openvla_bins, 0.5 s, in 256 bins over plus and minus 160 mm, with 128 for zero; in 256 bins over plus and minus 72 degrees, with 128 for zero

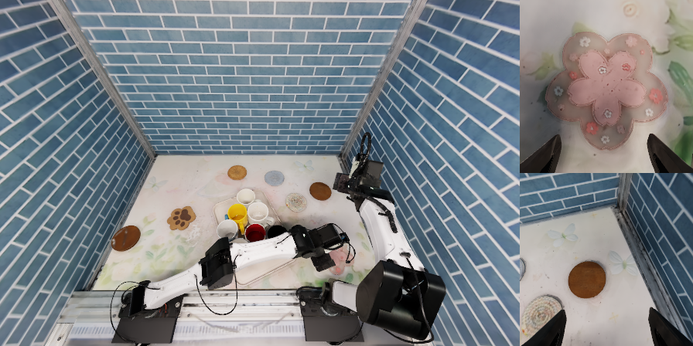R 349 35 729, 20 -13 97, 96 22 -17, 74. L 247 313 721, 50 45 74, 25 74 -63, 81. Camera 801, 1 -64 -77

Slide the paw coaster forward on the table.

128 128 128 128 128 128 200 64 56 75 134 129 103 225
